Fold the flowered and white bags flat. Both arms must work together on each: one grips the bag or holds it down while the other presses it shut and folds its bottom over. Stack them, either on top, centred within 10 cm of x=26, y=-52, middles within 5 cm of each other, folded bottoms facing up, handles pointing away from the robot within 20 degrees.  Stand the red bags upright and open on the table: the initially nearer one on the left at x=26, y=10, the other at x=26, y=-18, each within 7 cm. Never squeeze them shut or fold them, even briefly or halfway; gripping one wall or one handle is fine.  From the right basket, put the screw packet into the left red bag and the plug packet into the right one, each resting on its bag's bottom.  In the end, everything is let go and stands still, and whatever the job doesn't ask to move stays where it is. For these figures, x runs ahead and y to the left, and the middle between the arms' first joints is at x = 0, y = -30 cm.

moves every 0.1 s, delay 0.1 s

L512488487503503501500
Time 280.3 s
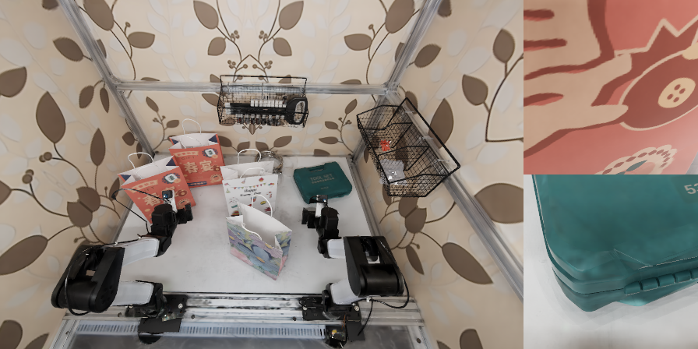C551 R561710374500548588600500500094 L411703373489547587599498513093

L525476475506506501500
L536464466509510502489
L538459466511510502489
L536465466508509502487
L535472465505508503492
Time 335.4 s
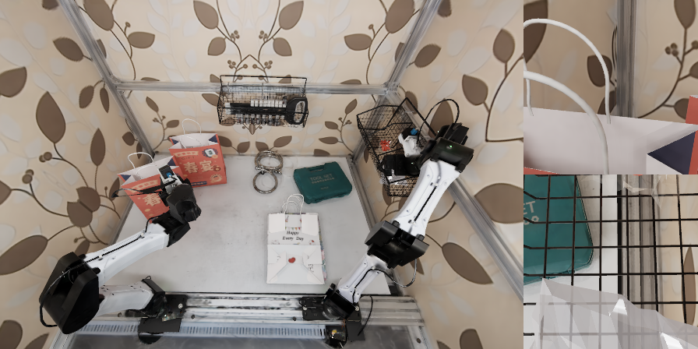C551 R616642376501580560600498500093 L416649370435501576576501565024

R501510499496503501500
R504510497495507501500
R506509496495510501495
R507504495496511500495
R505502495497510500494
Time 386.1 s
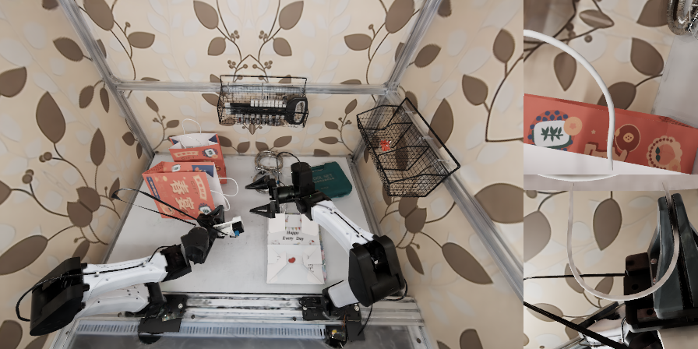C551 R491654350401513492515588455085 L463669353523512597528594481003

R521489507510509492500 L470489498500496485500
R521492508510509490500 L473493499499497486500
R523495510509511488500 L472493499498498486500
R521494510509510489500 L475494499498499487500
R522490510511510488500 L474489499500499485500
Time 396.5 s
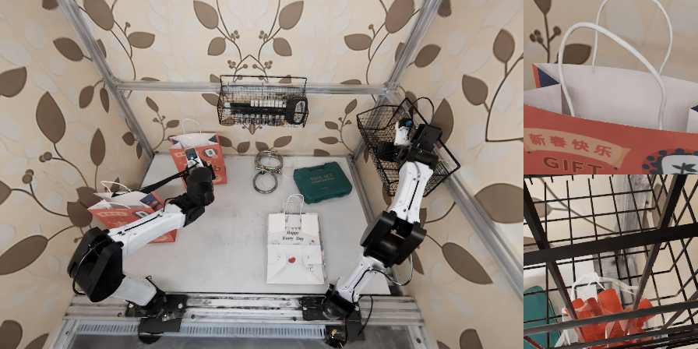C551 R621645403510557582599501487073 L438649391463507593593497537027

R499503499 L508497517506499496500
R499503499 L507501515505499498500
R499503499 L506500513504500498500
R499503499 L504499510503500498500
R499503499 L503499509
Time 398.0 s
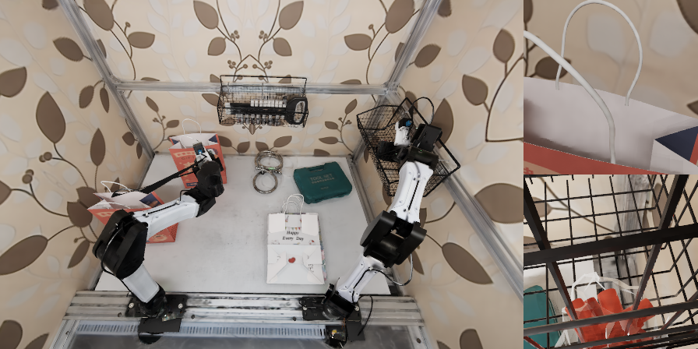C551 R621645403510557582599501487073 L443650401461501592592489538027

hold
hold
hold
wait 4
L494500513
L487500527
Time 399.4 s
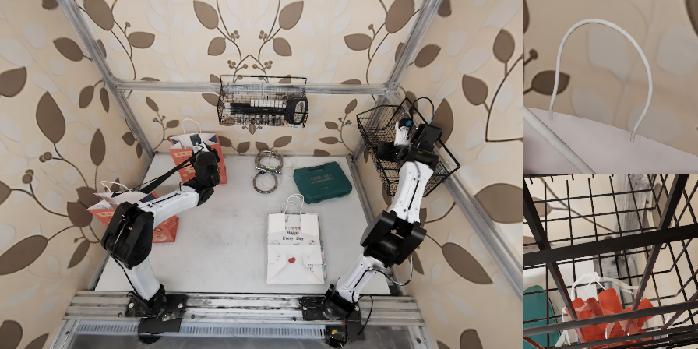C551 R621645403510557582599501487073 L438649412460500592591488539027

L497505513
L501505506
R500501500500500500495 L503505501498502499495
R500501500500500500495 L503504500498501499495
R500501500500500501490 L502503500499501499490
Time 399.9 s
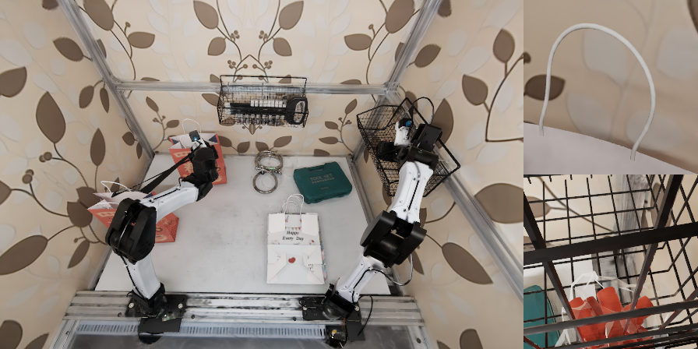C551 R621645403511557581599501486070 L436649417461500592592489538025

R499501500500500501490 L502502500499500499490
R498501500500499501490 L502502500500500499490
R497501500500499501490 L501501500500500499492
R497501500500499501490 L501501500500500499494
R497501500500499501490 L501501500500500500495
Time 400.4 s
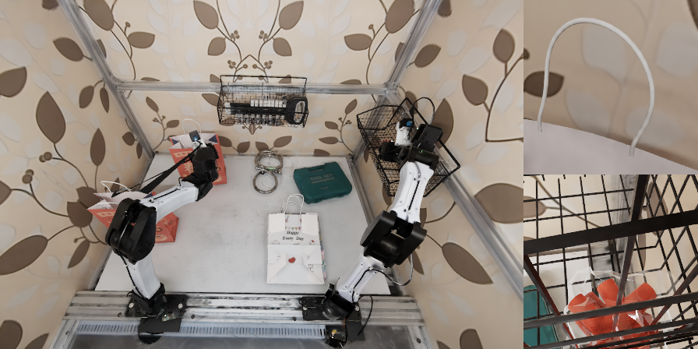C551 R622646403512557581599500486053 L436650417462501592592488538006

R497501500500499501490 L501501499499500501495
R497501500500499501490 L500503499
R497501500500499501490 L499503499
R497501500500499501495 L499503499
R497501500500499501495 L499503499498499502505
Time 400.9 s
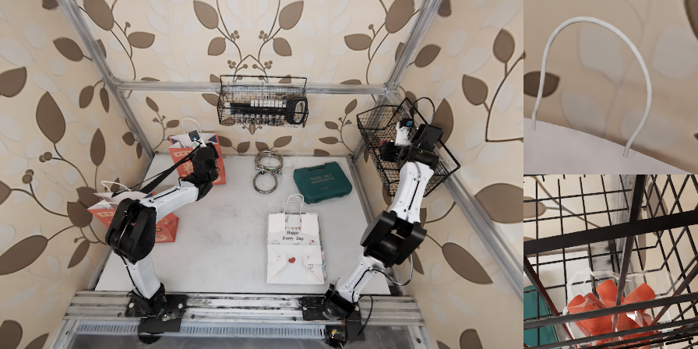C551 R622645403512557581599500486049 L437649417462501593592486537003

R497501500500499501495 L499503499
R498501500500499501505 L499503499
R495494498500500501500 L498495497
R492486497500501501500 L499488494
R490479495500502501500 L498480492
R488472494500503500500 L498474489
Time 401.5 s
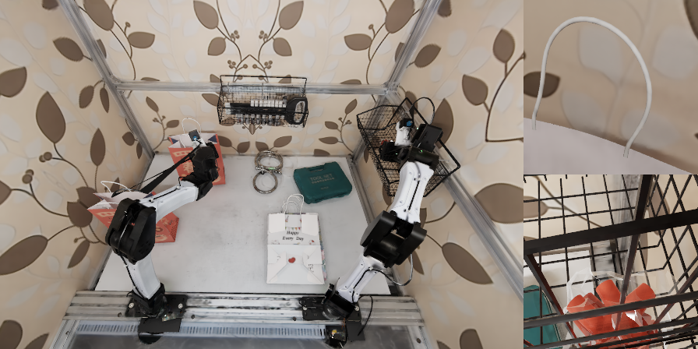C551 R621645403511558581599502486049 L437649417462502593592487538003

R489461493501504498500 L498476490
R491449492504506496500 L499479491
R493438489508507494500 L500481493504500497500
R495431487511508492500 L500481494505501497500
R498433489513507491500 L500481494505501497500
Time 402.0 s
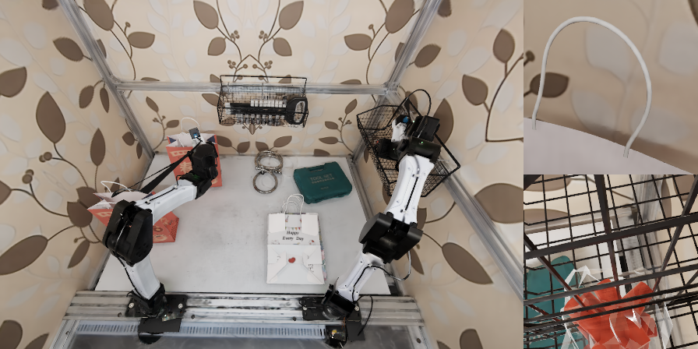C551 R614641399508566575598507483048 L436647416461504592592492539003

R500437491514506490500 L500481494505501497500
R502444493515506491500 L500482495505501497500
R503446494515505491500 L501485496505501497500
R503443494517505490500 L501490499504501497500
R502438494518504489500 L501495500503500497500
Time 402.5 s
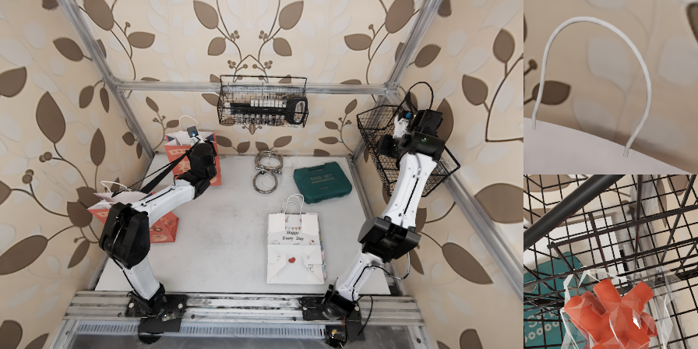C551 R611636395511567573597508479048 L436644414461503592592491539003

R502436495519504488500 L501497501502500498500
R501433493520504488500 L501497501502500498500
R501431493520504488500 L501497501
R501430492521504488500 L500497501
R502431493521503488500 L500498501
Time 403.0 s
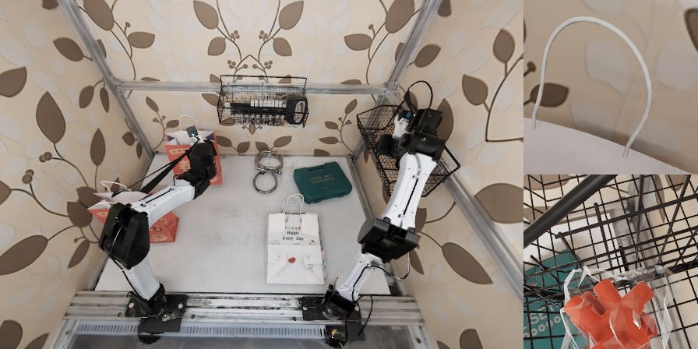C551 R610634394512567573597508477048 L436643414461502592592490539003

R503437495520503488500
R503440496519503488500
R504441497519503488500 L500502501
R503441497519502488500 L500502501
R503441497519502489500 L500502501
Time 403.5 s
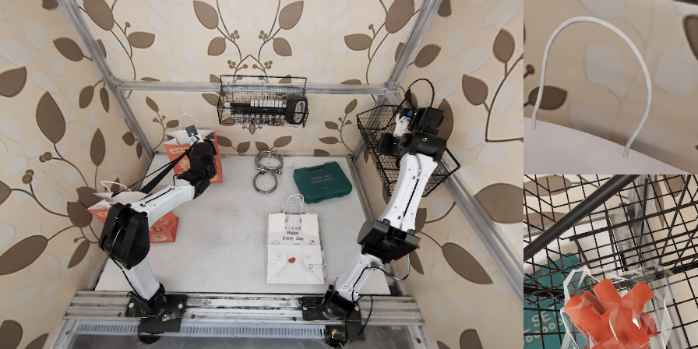C551 R610632393513566574597507477048 L436642414461502592592488538003

R503444499518502489500 L500503501
R503454502516501491500 L500503501
R504471506511501494500 L500503501
R505489509506500497500 L500503501
R505500510 L500503501
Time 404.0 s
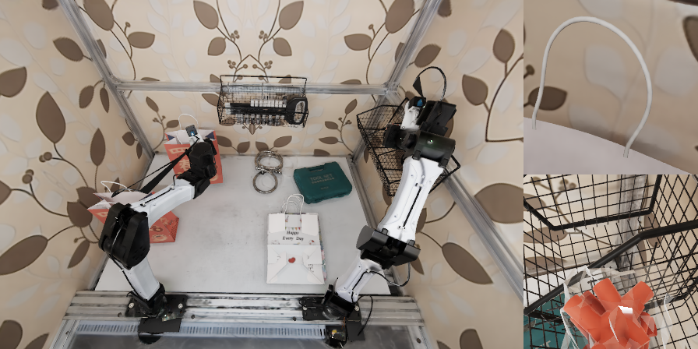C551 R609617390520553582597501476048 L436642414461502592592488538003

R504504508 L500502501
R503507506 L500502501
R503510505 L500502501
R502511504497500501500 L500502501
R502509503497500501500 L500502501
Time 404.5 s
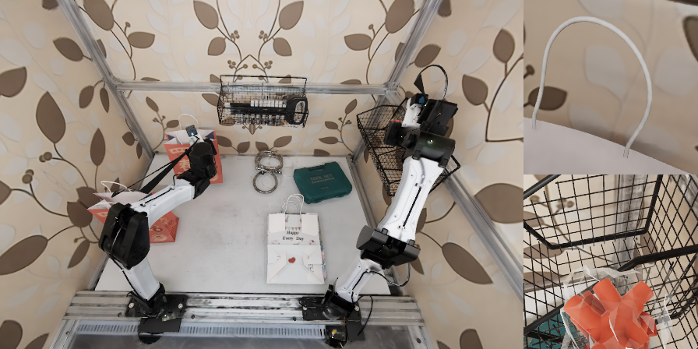C551 R610615392521550584597501476048 L436642414461501592592488538003

R501506501 L500502500
R500502499 L500502500
R499499497 L500503501
R499498496 L500502500
R499497497 L500502500
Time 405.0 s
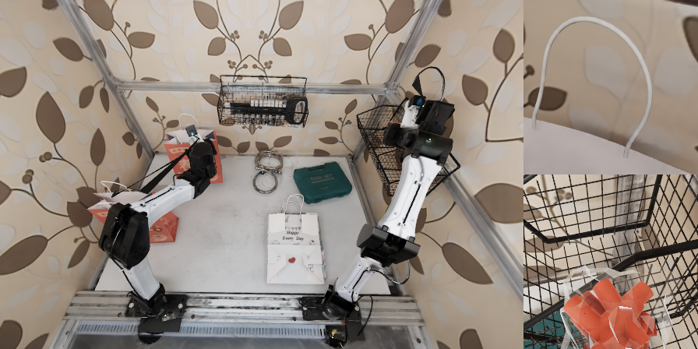C551 R611618393520552583597501476048 L436642414461501592592488538003

R499497497
R499497498
hold
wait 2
R485500495499498502500 L505500493500503504500
R470501492498496505500 L510498486499506508500
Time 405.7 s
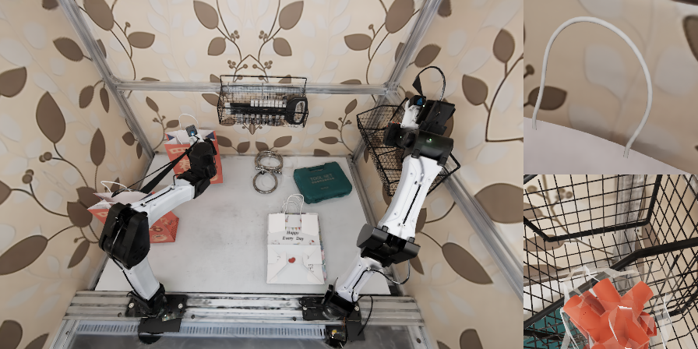C551 R610618393520552583597501476048 L436642414461502592592488538003

R457501488497495507500 L514497480499508512500
R463497487499496506500 L512490481501508510500
R464497485498497509500 L513475479504508510500
R463501484497498511500 L513469477505509511500
R456506485495497514500 L516469473504510513500
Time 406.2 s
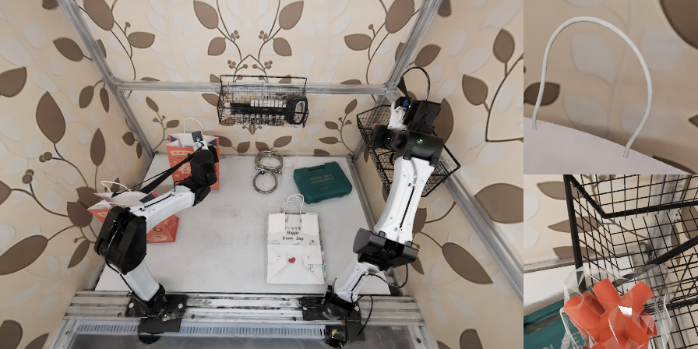C551 R598619391512556582598506482048 L440644410468501595595501532003

R464506487495498512500 L513474478503508511500
R465506486495498513500 L512477479503508512500
R463507485494498515500 L513481479502508514500
R454510483492497517500 L515484476501509516500
R450511482491497519500 L517484474501510517500
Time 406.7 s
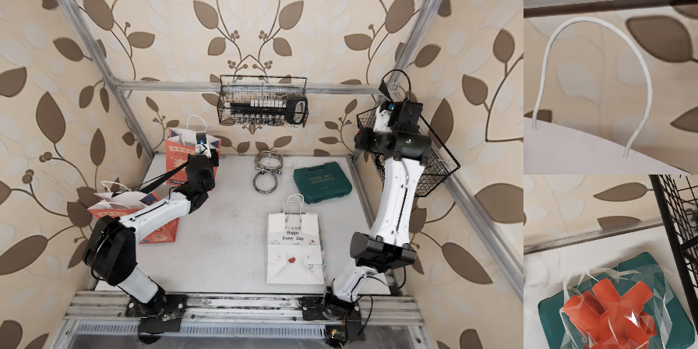C551 R584622388501562578597518485048 L445639402477496597596514523003

R451513481490499520500 L516485474501510517500
R456513482490500519500 L514488476501509517500
R457514482489501519500 L514495477500509518500
R456514482488501520500 L515500477499509519500
R461513483489501518500 L514502478499509517500
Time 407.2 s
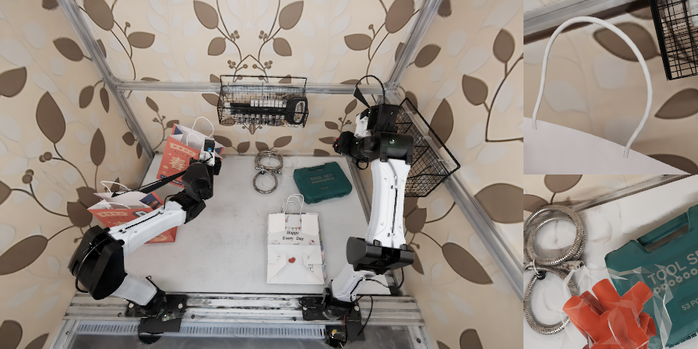C551 R566628384485570570592535485048 L450638394489494599593534512003

R460513482488501519500 L514504478499509517500
R459514481487501519500 L514507477499509518500
R463511482489501517500 L512508478499508516500
R461512482487501518500 L513512478499509517500
R460512481486501518500 L513514477499510517500
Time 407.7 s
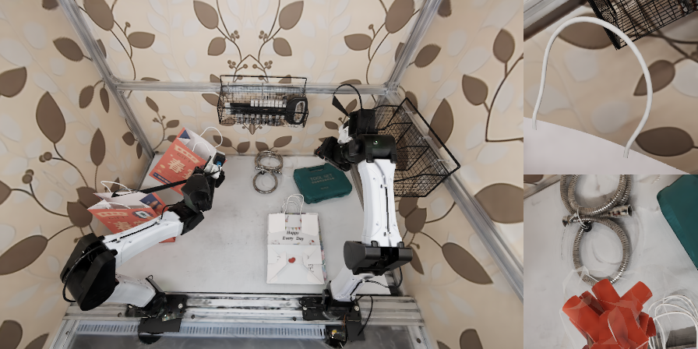C551 R551634381471575560584550479048 L455644387499498600584554501003

R463510483488501516500 L511513478500509515500
R461512481486500516500 L513515477500510515500
R460511481485500516500 L513516476500510516500
R464508483487500515500 L512515478500509514500
R461509482485498515500 L513517476500510514500
